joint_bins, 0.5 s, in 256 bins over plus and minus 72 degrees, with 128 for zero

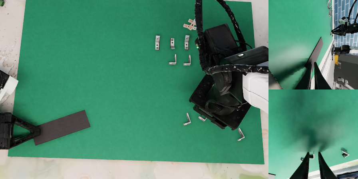R joints 19 90 48 -49 0 55, 229 -229 22, -1 0 -100, -60 -80 0, 22. L joints -9 88 19 3 55 -15, 198 132 19, 8 -85 -52, -19 -52 83, 6. Camera 1 -3 854, 32 -8 -94, -4 -100 7

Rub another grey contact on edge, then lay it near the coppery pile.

128 129 129 127 128 128 0 128 128 128 128 128 128 20
